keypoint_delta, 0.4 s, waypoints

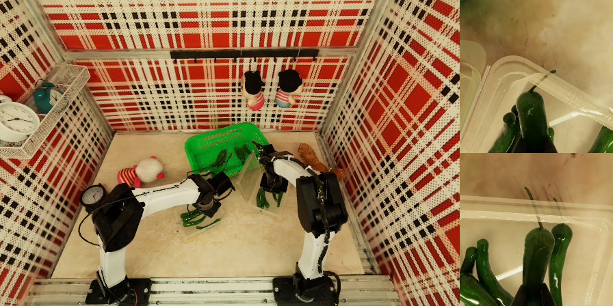R 183 826 476, 17 98 10, 93 -13 -33, 12. L -101 827 404, -8 96 26, 80 22 -56, 13. Camera 877, -1 77 64, 100 1 0

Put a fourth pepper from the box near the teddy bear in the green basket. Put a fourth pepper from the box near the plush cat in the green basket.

R509422494474500492465507492 L486422481512499492523504493
